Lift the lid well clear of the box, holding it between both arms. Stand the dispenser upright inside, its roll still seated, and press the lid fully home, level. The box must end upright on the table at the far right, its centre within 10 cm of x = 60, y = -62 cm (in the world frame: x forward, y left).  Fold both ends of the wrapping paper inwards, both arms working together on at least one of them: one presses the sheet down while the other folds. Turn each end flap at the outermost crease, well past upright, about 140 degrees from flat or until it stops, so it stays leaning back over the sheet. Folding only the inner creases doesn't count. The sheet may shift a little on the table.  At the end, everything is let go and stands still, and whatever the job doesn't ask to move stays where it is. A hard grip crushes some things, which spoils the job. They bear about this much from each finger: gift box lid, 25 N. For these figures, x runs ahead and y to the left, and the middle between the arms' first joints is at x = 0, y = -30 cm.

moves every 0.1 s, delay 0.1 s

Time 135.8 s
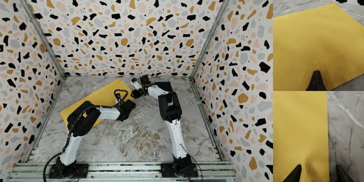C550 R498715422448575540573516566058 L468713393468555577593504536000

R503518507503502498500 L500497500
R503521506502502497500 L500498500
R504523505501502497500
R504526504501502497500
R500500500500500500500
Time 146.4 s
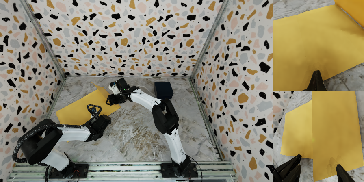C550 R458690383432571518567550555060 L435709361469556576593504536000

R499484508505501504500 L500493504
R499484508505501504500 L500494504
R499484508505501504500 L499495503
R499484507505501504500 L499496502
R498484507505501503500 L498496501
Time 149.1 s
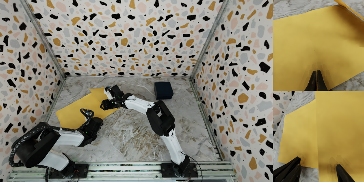C550 R448694380431569524568549554060 L426709359471554579594500534008

R490480482511495505483 L481490483490496492500
R487495478511495504491 L480499480488496491505
R481510473511494504479 L480507476485496491512
R478512475513494506479 L482512474483497490512
R479511475514494507489 L480512473482497489507
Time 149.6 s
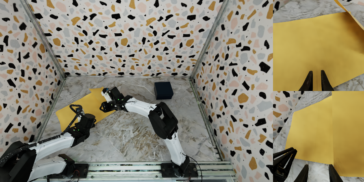C550 R445695369428566522562548562024 L418703355471562573591494541021

R482500484514496508500 L486509478486498490500
R481496490514497509491 L489509479486499490507
R481498493513498508491 L490509479486499491507
R481507490512497507489 L487507479486498490510
R481516488510497505493 L488505479487499490507
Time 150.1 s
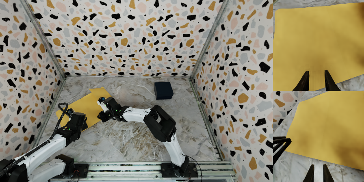C550 R440700361424561522556545569013 L410703349473573563587491549029

R475519491510497505489 L483504475484499487516
R471522497509497505493 L478505470482498485513
R476521502507499504500 L484504474484499487507
R476518510506500504500 L490508473483501486511
R475512516506501504500 L493512473483502485510
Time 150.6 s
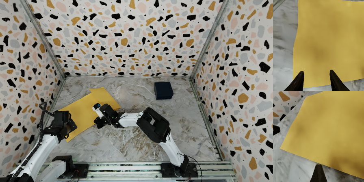C550 R432708355421558520550543575000 L398701341476584548579488560048

R476509517505501504500 L492511476485501486506
R483509512504501503500 L497515481489502488505
R490508507504500502500 L503517487492504490505
R493506506503500501500 L503516491494504492500
R493504506504501502500 L505517494496503493500
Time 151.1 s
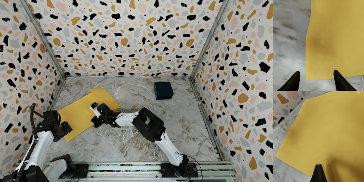C550 R427710359419555521549543576000 L392705334485593535575488565060

R494504506503501502500 L507517496498503495500
R496506504503501501500 L508518497499503496500
R496507504503501501500 L507518497499502496500
R496506504503501501500 L506517498499502496500
R496506504503500501500 L505517499499501497500
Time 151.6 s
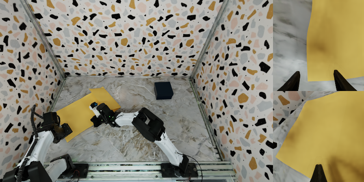C550 R426709359419554521549543576000 L393708333487593533576487564060

R496506504503500501500 L505515499499501497500
R496506504503500501500 L505512499500501497500
R496506504503501501500 L506509499500501497500
R496506504 L506508498500501497500
R497505504 L506508497499501497500
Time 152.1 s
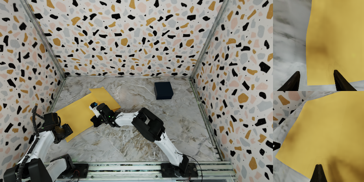C550 R426710359419554521548543576000 L393710333487593534576487564060

R497503504 L506508497499501497500
R497503504 L506508497499501497500
R497503503 L506508497499501497500
R498502501 L506508497499501496500
R498500501 L506508497499501496500
